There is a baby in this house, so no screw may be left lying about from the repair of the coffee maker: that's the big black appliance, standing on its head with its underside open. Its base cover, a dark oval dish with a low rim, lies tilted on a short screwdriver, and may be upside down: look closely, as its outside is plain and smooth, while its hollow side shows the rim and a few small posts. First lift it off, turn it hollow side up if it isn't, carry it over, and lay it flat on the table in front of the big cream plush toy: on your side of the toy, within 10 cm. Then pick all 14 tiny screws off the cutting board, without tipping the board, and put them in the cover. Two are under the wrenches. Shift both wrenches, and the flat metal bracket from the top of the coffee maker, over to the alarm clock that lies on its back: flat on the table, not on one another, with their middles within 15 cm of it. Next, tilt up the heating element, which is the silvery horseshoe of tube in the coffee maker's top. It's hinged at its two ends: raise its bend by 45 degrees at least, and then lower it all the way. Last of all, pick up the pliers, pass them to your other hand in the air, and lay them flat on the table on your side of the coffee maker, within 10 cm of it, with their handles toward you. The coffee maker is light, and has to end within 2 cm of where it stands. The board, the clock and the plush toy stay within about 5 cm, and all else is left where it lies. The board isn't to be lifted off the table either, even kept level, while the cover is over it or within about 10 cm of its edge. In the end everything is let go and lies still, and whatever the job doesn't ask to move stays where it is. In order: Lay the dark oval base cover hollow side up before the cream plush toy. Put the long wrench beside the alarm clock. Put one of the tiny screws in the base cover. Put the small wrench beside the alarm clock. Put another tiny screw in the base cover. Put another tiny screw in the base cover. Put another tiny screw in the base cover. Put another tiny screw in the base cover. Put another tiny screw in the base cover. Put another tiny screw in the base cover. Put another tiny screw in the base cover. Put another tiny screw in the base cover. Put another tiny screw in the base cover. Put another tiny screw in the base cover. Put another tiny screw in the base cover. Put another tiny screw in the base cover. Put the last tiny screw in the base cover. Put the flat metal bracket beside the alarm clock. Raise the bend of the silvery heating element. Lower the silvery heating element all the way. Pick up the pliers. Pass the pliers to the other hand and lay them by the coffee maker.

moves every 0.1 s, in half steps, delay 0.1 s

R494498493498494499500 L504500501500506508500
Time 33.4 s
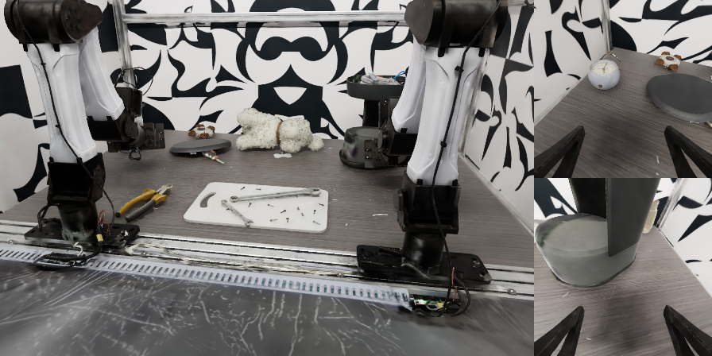C523 R581580473535545582594485469095 L409579501484540590598498518094

R486496487494488500500 L509502502502510516500
R469488471487472499489 L520504505504524538485
R455478458483460498489 L531506506508536558485
R437474438474442497483 L544504509510548576478
R421486422464428495488 L551494513518558588486
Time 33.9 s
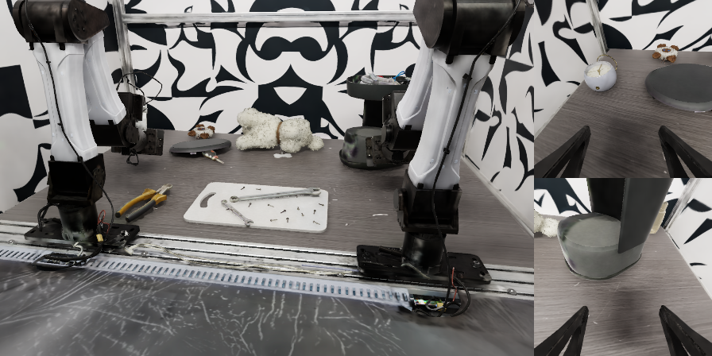C523 R577576469525547584597484480082 L411581501487538591598515508077

R408500407453418494482 L554486516522562596482
R400510401445412494488 L557482518525566599488
R397504398445408496482 L562482520526568601490
R396496394445408496488 L564486522526570603500
R394492386448408498482 L565494526524570603500
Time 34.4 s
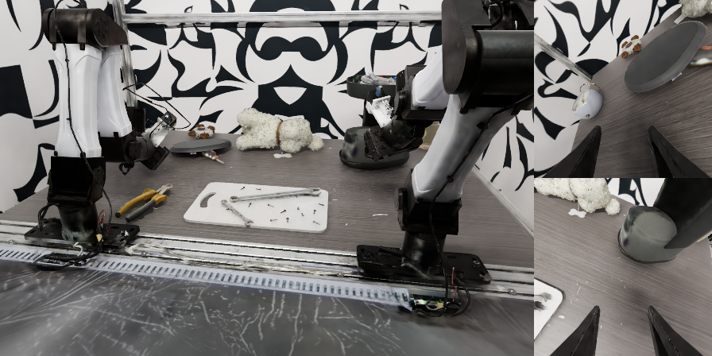C523 R563570455490565576594480529053 L420585503504531595572565476053

R395488382448408500488 L564496530526570603500
R405486389454416500486 L561500527524566595500
R413486395459422501492 L558508521520562590500
R435492414466440503492 L547512512514550573500
R450492431474456505500 L535518507507538556500
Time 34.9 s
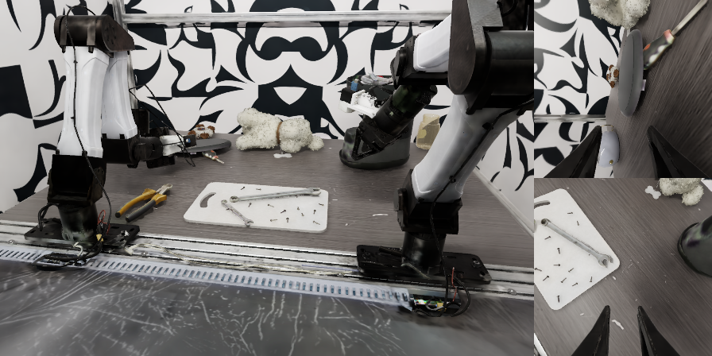C523 R549567442465581548571489570031 L429585508523527593518593468053

R468492453485472504500 L523522500502524537500
R477488469491482505500 L514518498500514521500
R483486482495488505500 L508514498499508511500
R485484490498492507500 L506512498497506505500
R485484492498492507500 L506512498497504503500
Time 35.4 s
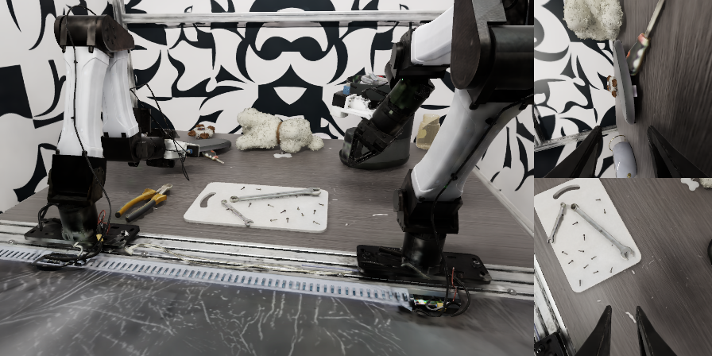C523 R545568434459585532559497581028 L433585509530529591491596472053

R486484494500494506500 L506512500
R488486495500494506500 L504510501
R490492494 L504506501
R495496497
hold
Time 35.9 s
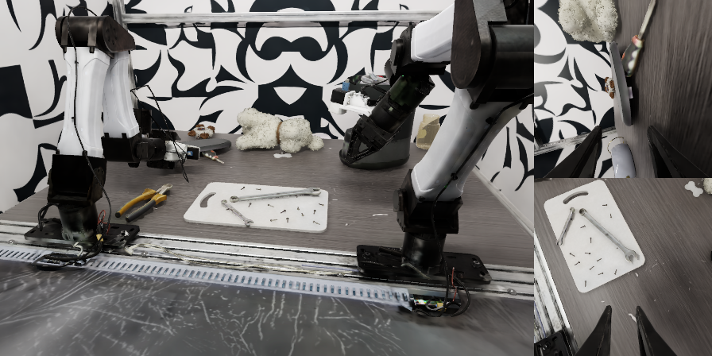C523 R543566433456584531556499583028 L433587509530531590490595471053

hold
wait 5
L499502504
L500504508500502500500
L501510518500504500500
L501512527500506500500
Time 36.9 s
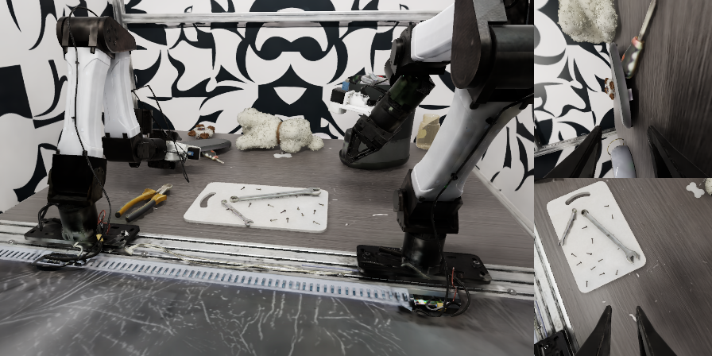C523 R543566433455584530556500583028 L434587510531531590490595471053

L504512536
L509508541
L510506543
L511506541
L508508537
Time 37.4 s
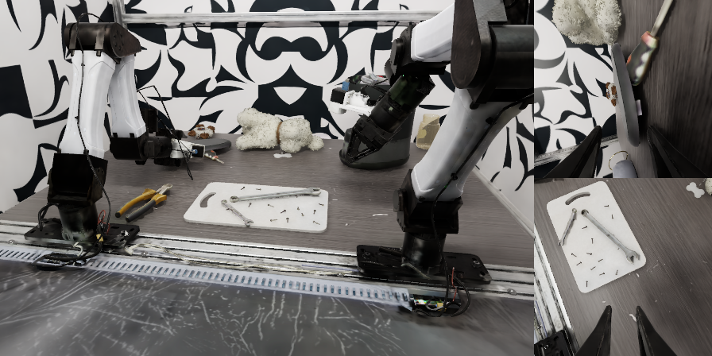C523 R543566433455584530556500583028 L436588518534529589489596473053

L509510533
L504512524
L500512516
L498512507
L495508504
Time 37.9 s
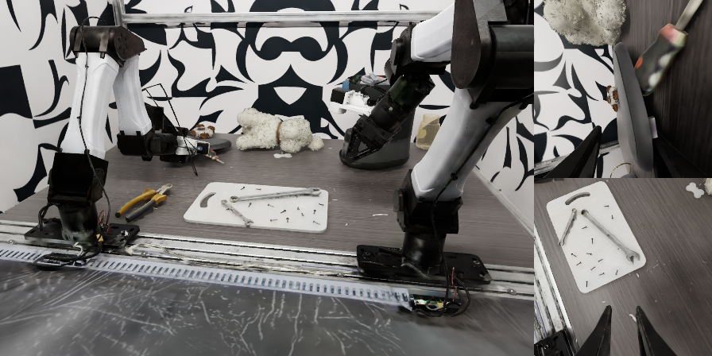C523 R543566433455584530556500583028 L439588524535530589489595472053

L494506502498496501481
L494502502498496501481
L494496502498496501473
L494488502498496501482
L494478502500498500480
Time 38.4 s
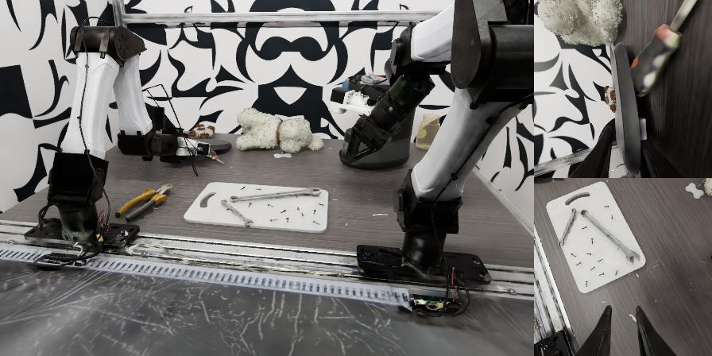C523 R543566433455584531556500583028 L439589524535532588488595470022

L495464504504498499489
L495462504502496499486
L492492494492496500490
L492486494494496502491
L493484496496496501491
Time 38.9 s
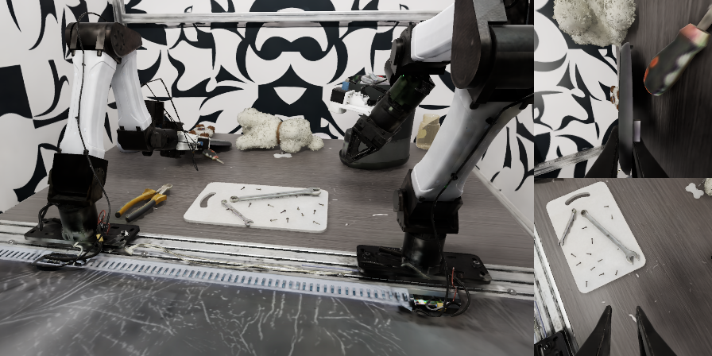C523 R543566433455584531556500583028 L439585525535530589489595472010

L493482496
L493480498
L489468491
L487456483
L480426466
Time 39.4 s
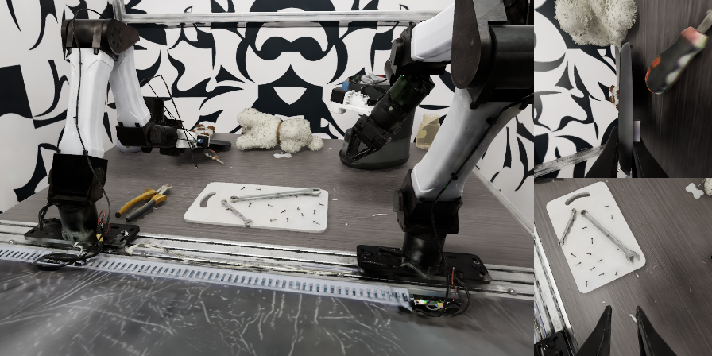C523 R543566433455584531556500583028 L439583524535533588488595469010

L475400455
L474400457506498498491
L478422465
L479468477
L483498484494498502492
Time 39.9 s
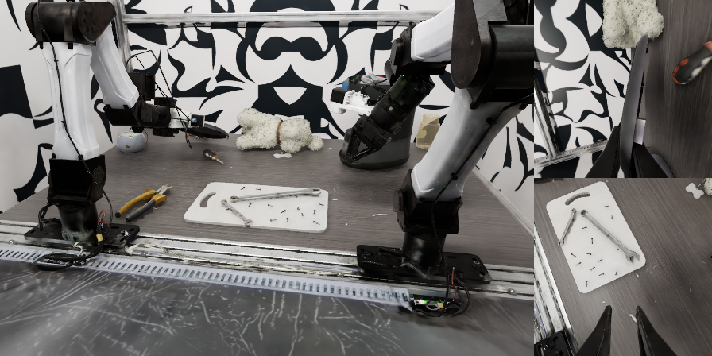C523 R543566433455584531556500583028 L437567517536529589489596473010

L489504489
L488494493
L488488495
L489484497506498500492
L491482498506498500492
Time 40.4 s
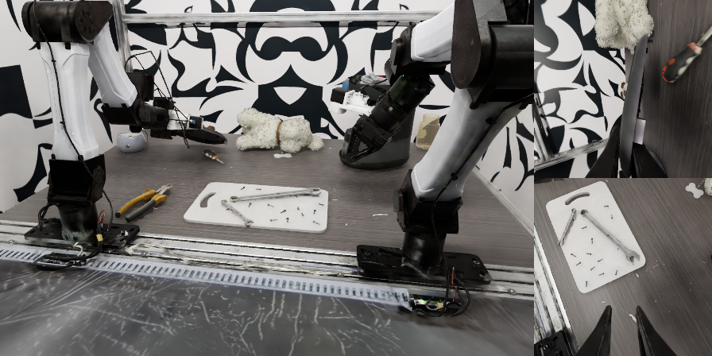C523 R543566433455584531556500583028 L437569516535534587489594468010

L494482500506498500492
L496484501
L499492502
L499496502
hold
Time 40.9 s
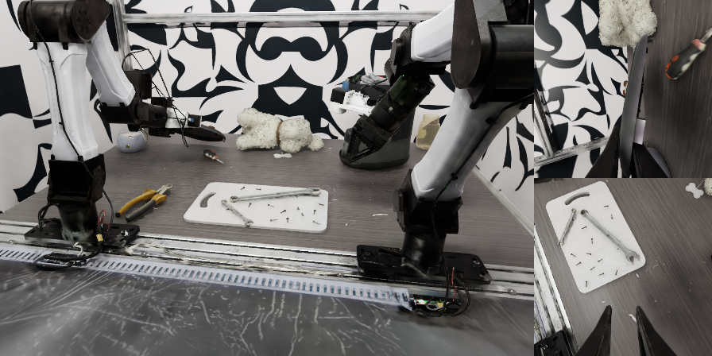C523 R543566433455584531556500583028 L436567515535532588489595470010

hold
hold
hold
hold
hold
hold
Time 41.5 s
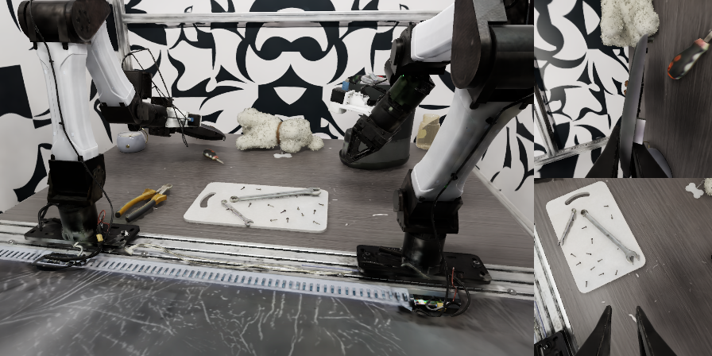C523 R543566433455584531556500583028 L436567515535531588489595471009

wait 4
L505496495495498489492
L507490488492496477492
L517474472479488448492
L524458458468482422492
L539450446455478396492
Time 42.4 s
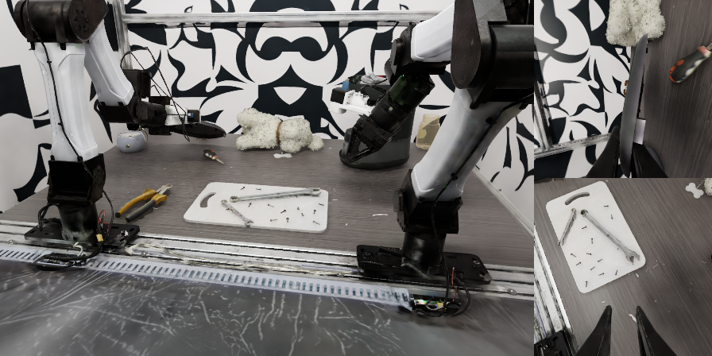C523 R543566433455584531556500583028 L436564514534530589502594467009

L554458440444476379492
L568486438427476371492
L577508440416476368492
L582522442408478370492
L584526444406476370492
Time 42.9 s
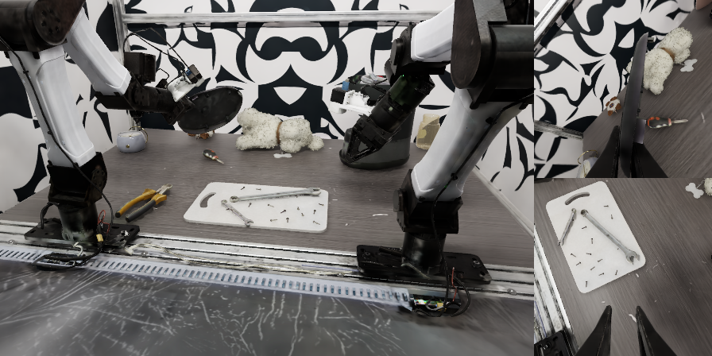C523 R543566433455584531556500583028 L448554504546527585563557447009

L581526447401472374492
L579526447400470376492
L576528450393466382492
L574526453391464389492
L573530455386462394492
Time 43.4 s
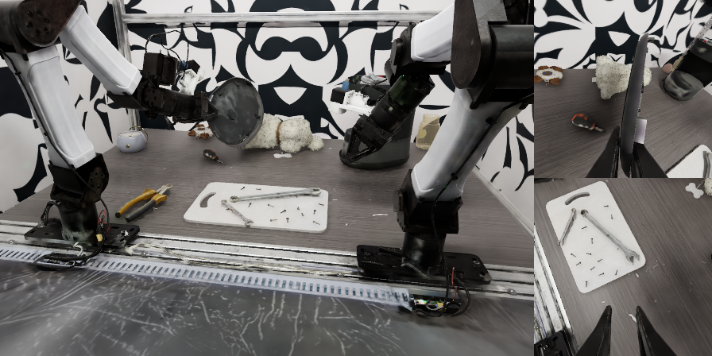C523 R543566433455584531556500583028 L465558493559535573581468450009

L572528460385462399492
L576536469387462405492
L579548470390466410492
L581566486415474432492
L581570501443482451492
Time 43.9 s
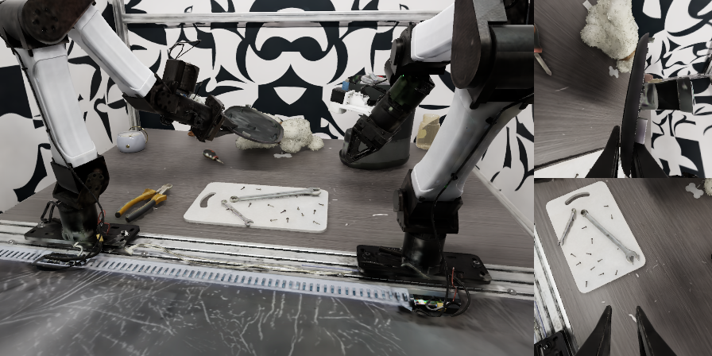C523 R543566433455584531556500583028 L479567485566544560550414508009

L566548513471490469492
L549518520490494478492
L533482522503496481492
L526470520506498486492
L522474513506500490492
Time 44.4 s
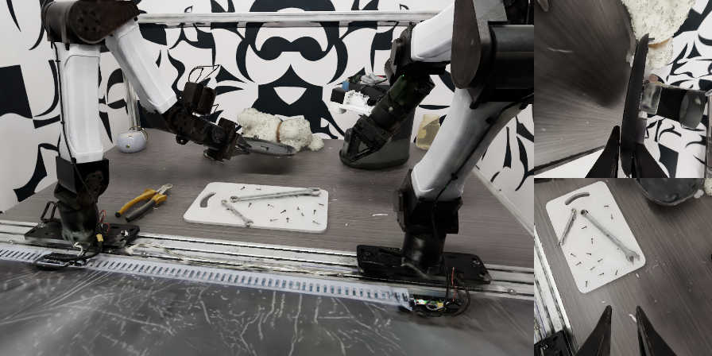C523 R543566433455584531556500583028 L487580484569547555537412530009

L519484507503500495492
L516490506
L514492505
L510494506
L505500503
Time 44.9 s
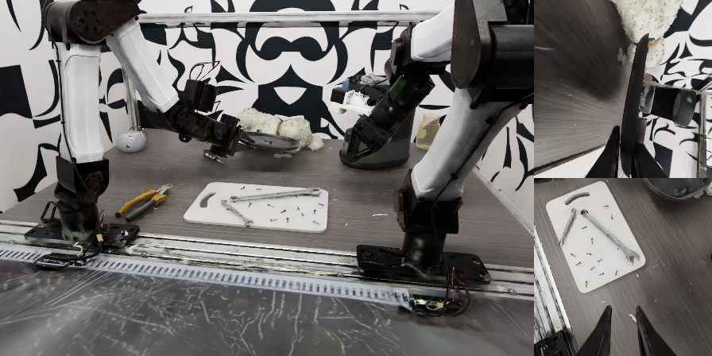C523 R543566433455584531556500583028 L489577485570543556533410528009

hold
hold
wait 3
L499508498
L499518498
L497538497
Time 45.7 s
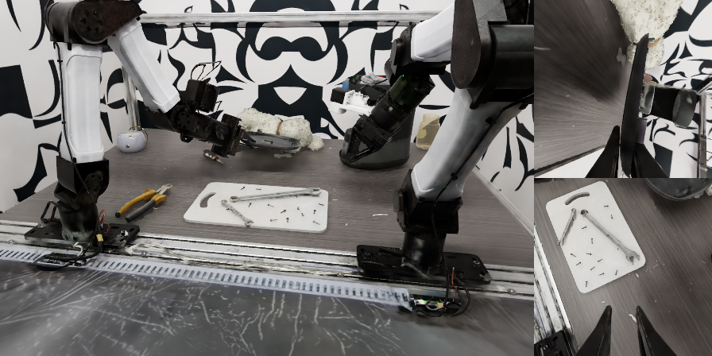C523 R543566433455584531556500583028 L490577486570543557533410528009

L496554493
L493558491
L493556489
L493536491
L494522493
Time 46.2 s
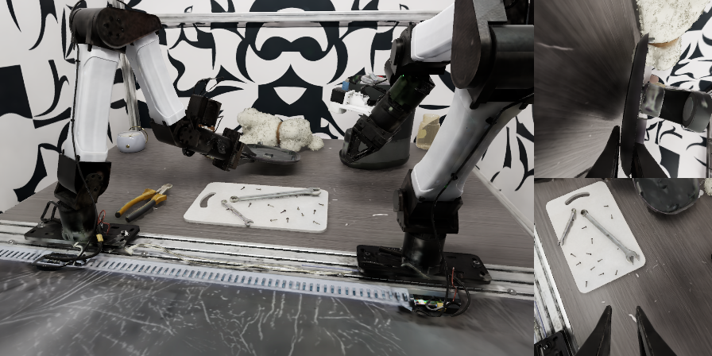C523 R543566433455584531556500583028 L490587486570544556534410529009

L494510493
L494506493
L491510490498500501508
L491512488
L488516487495500505514
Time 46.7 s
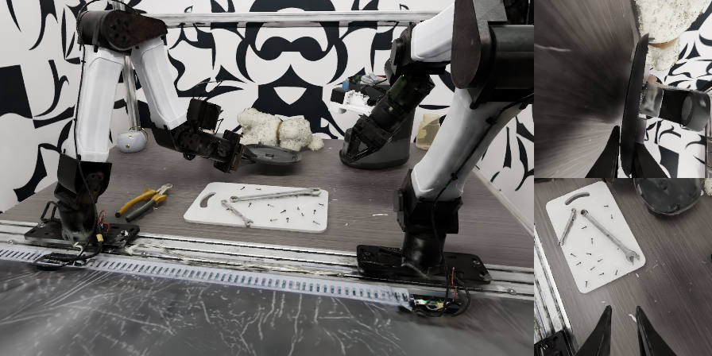C523 R543566433455584531556500583028 L490587487571542557532409526010

L485518483494500508513
L480518481492500510530
L477518477489502513522
L459514464486502516512
L443508451486502518500
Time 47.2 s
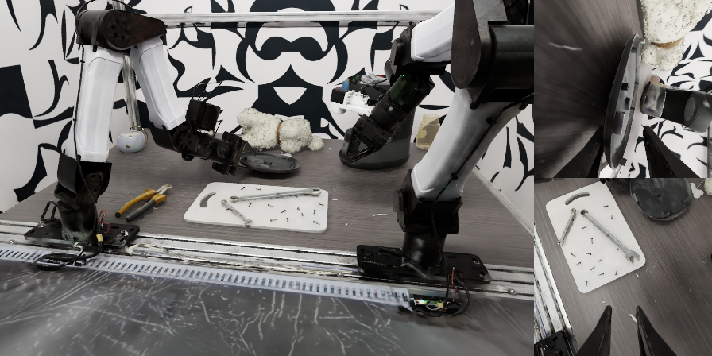C523 R543566433455584531556500583028 L489588485570544556534410528043

L425502438483502521500
L417502432478502527500
L415472432471504539500
L420450427464508549500
L449464421475532561500
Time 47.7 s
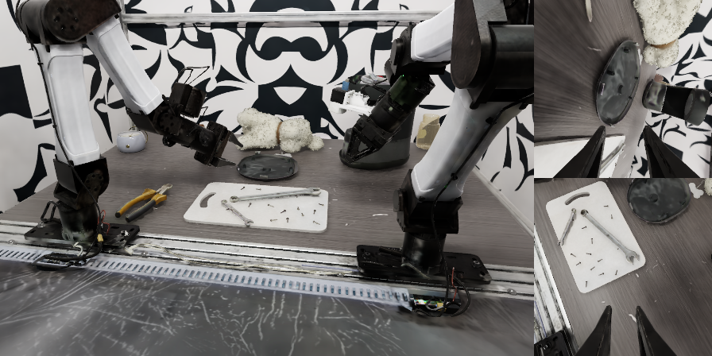C523 R543566433455584531556500583028 L479578477566553554542415532043

L474494414486554570500
L496552404498576577500
L512576399509592576500
L525568410519600569496
L533550423527604561500
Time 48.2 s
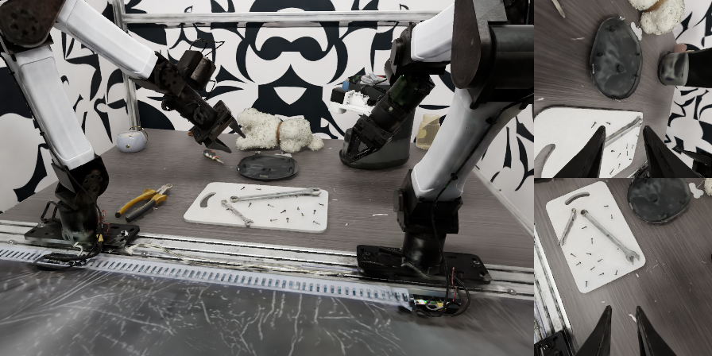C523 R543566433455584531556500583028 L480571468561569539571431512043

L539532429533608553495
L540528433535608551500
L538530434535608551500
L536530434535608553500
L530530436535606553500
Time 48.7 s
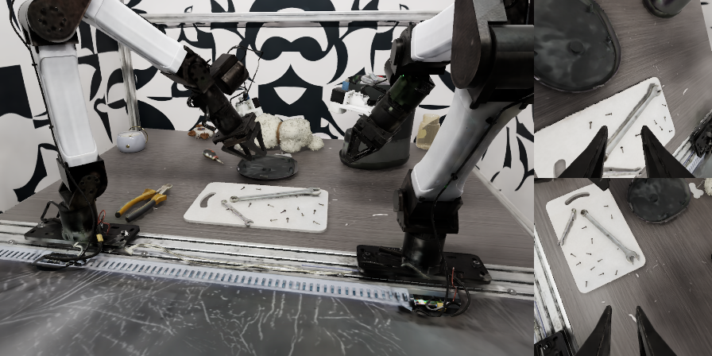C523 R543566433455584531556500583028 L493575458556581519576459450038

L525530441538606554500
L515546448533594551494
L506560455530584548494
L485566467519558538500
L474562480510536528500
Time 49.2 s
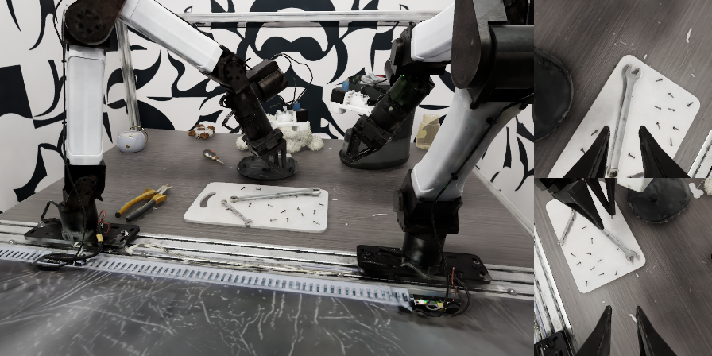C523 R543566433455584531556499583028 L506581448543590509533494406033

L470538490503518520500
L471526493500510515500
L473522491497506513500
L472522489495504514500
L472522489495502514500
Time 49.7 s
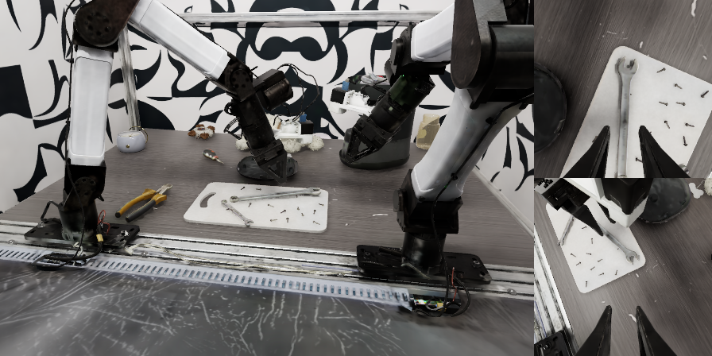C523 R543566433455584531556499583028 L506584447539592510523500403033

L472522489493502512500
L474522488493502512500
L476518488494500510500
L483512490496500507500
L491504496
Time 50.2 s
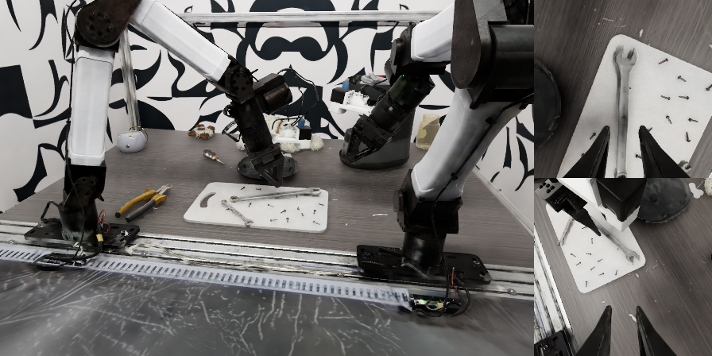C523 R543566433455584531556499583028 L503587446535593508522500402033

hold
L502496501
L504496501
L504496501
L505496503
L505496503
L505496503
L504496501
L504496501
L505496503
L504510505
L504526507501502498500
L504540505
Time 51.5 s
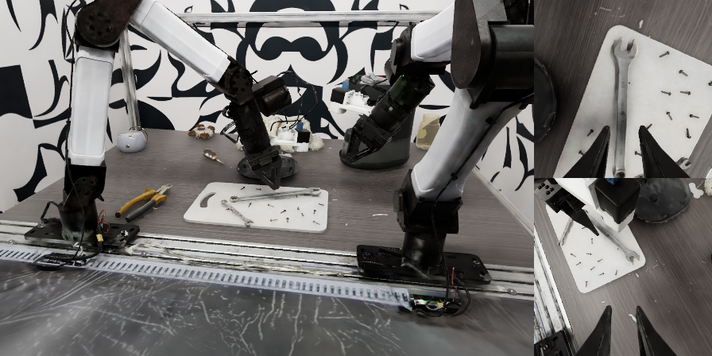C523 R543566433455584531556499583028 L502588446534594507522500402033

L499552502500504500500
L494548502
L497538503
L499524502
L499516502
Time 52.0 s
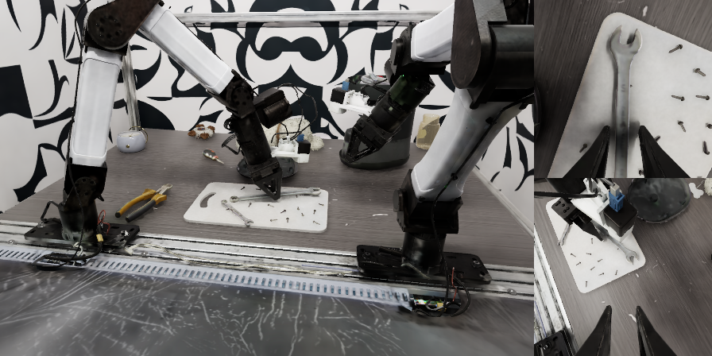C523 R543566433455584531556499583028 L503594446534594507521500402033

L496512501
L494512500
L494512500499502502468
L491514498497502503468
L493512498497502503485
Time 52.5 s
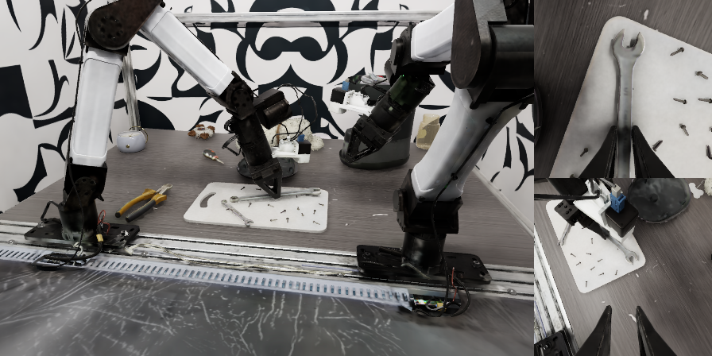C523 R543566433455584531556499583028 L503595447535593508520501402016

L493512498497500503485
L493512498499500502485
L490496501
L486482504
L468448519499496504490
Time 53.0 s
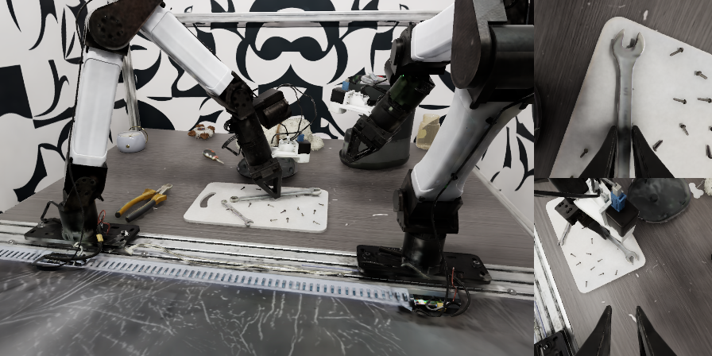C523 R543566433455584531556499583028 L503595447536593507520500402016

L451416534499492504490
L422406569501478502490
L410402595505466496490
L400420612509458493490
L394442614507454494490
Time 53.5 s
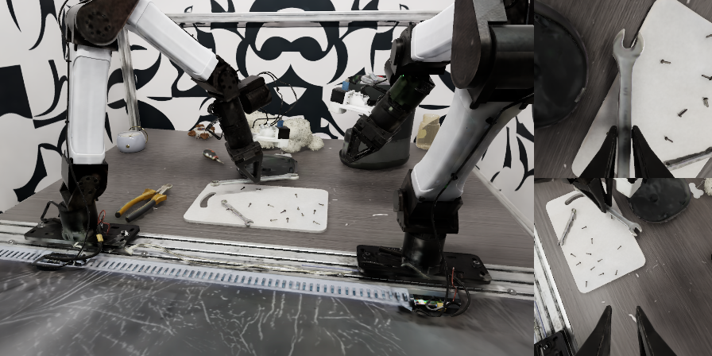C523 R543566433455584531556499583028 L489588458530595509534498406016

L390460613507452496490
L387468610505452496490
L388466612507452496490
L391464615507450496490
R496512501493504491500 L394462620508450498490
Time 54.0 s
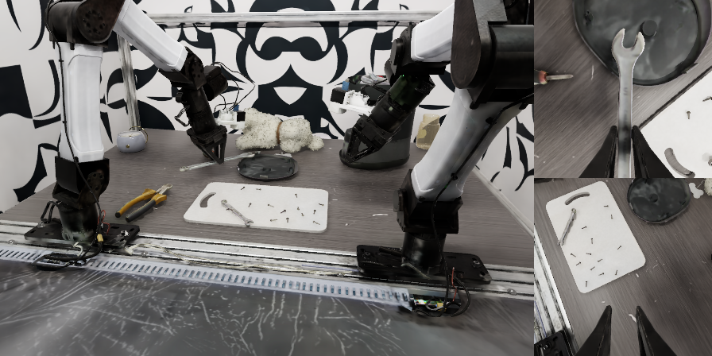C523 R543566433455584531556499583028 L464586481525595519565498424016

R494524502488508485500 L396464628510450497490
R486554504473520468500 L394464629510448497490
R486576508460532453500 L390466628508446498490
R481594515452542439500 L390466628508446498490
R482596526454552430500 L391464625508446500490
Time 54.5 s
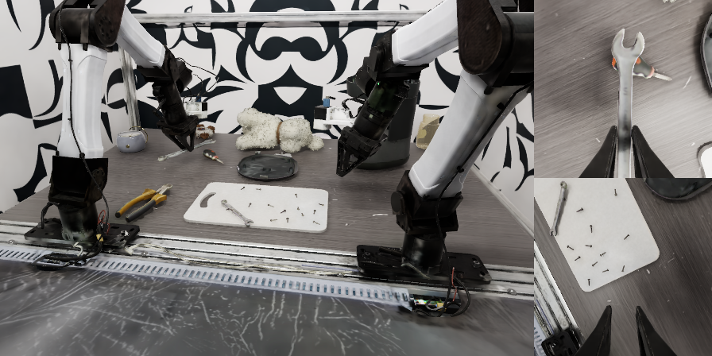C523 R538575431470594515557505582028 L439586505517595527587498450016

R472570533473546445500 L397480615506452500490
R460544536489538461500 L405494607506456500490
R473524528500528479500 L429524582504470501490
R485518521505520488500 L450544559504482501490
R500514508504514493500 L478540539506490500490
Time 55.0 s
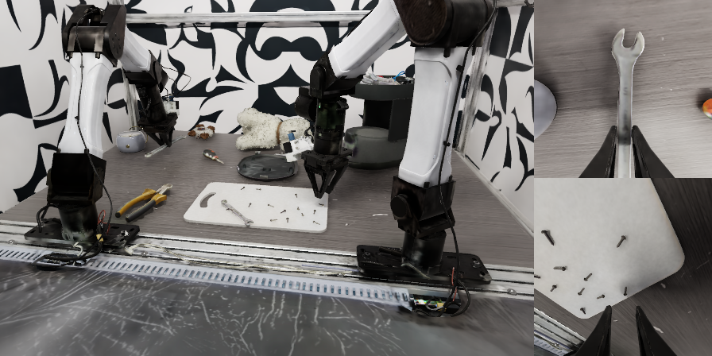C523 R529588436498600499572502570028 L419592524509595530597499475016

R505508503503508495500 L494524537513496501490
R504508499 L500504531513496501490
R505508495 L498508523511496501490
R507508494 L500508521508496500490
R506508492 L500508521508496500490
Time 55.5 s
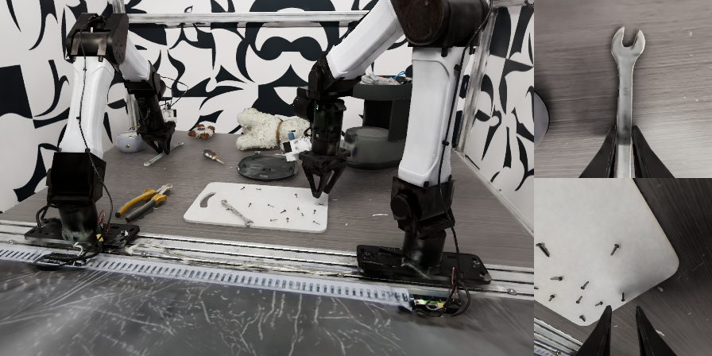C523 R529589437498600502574500567028 L417597527509595530597498477016

R506508492 L498508517506496500490
R504508493 L498508515504496501490
R504506493 L498508515504496501490
R503502495 L498508515504496501490
L500506515
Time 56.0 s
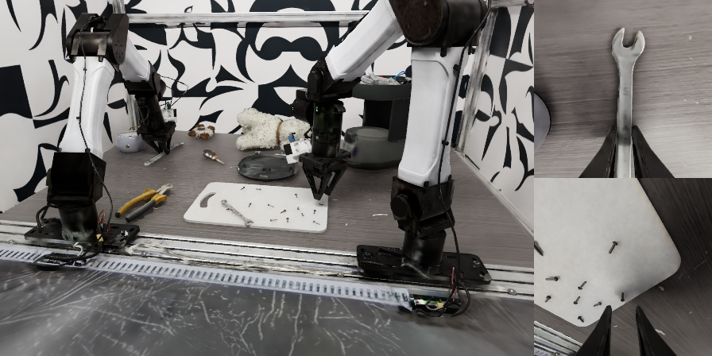C523 R530590437500600501575499566028 L417597528509594532597499477016

L498508509
L499506504
L499508498
L501508496
L500508494
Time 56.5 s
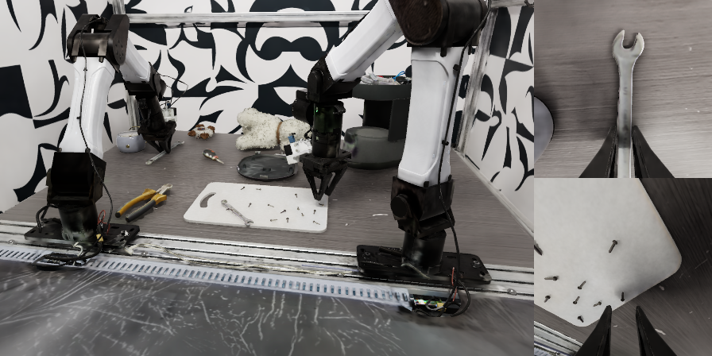C523 R530590436501600501575499566028 L417597530509593535597499478016

L500508494
L500508494
L500506494
L500508494
L500508494
L500506494
R501510498500504500493 L500508494
R501520496500508500493 L500508494
R501528496500508500500 L500508494
R497530503502510501500 L500508494
R494528510503508503500 L500508494
R495526512503506503500 L500506494
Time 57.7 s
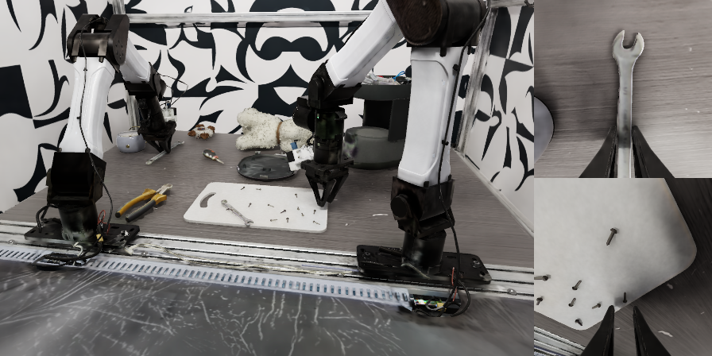C523 R531593434502600499577499564021 L417597530509593535598499478016

R493518512 L500508494
R495510512 L500508494
R495506512 L500508494
R497506511 L500508494
R497506511 L500506494
R497506511 L500506494
R498506509502502501478 L500508494496500501515
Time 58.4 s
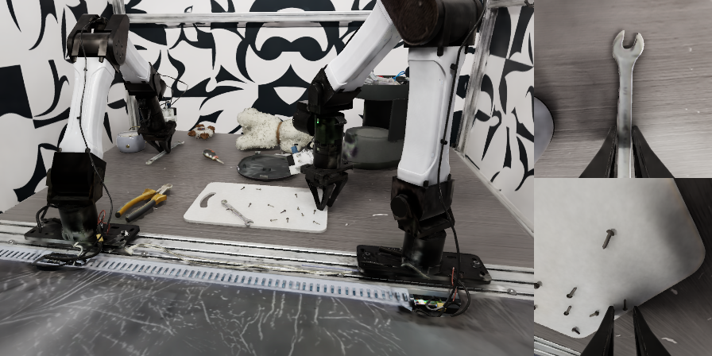C523 R531595434502600499578499563021 L417597530509593535598499478016

R498506509502502501478 L500508494496500501515
R499506504502500499493 L500508492496500501513
R500500500 L500500500500500500500
L500500500
hold
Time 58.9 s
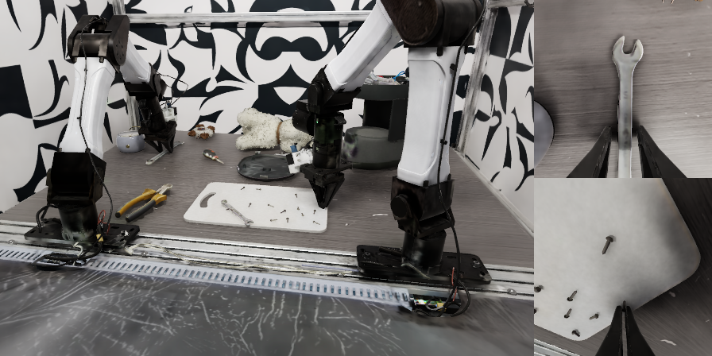C523 R530595435501600500578499563004 L418597531509592537597499478029

L501500496
L500500494
L500500492
L500500492
R499484502 L501484489
R497468505 L503470487
R489440528502502501497 L509434473496506501500
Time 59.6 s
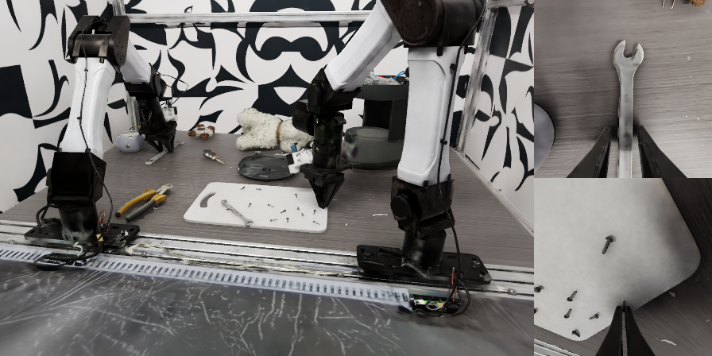C523 R530595435501600500578499562004 L418597532509592538597499478029

R481414551505502503497 L518398460498512501500
R465424592508504506497 L545386421501538502500
R459450615510504506497 L566376395507564502500
R456478634510506506497 L593396369510590499500
R455486645512506507497 L608424358510606499500
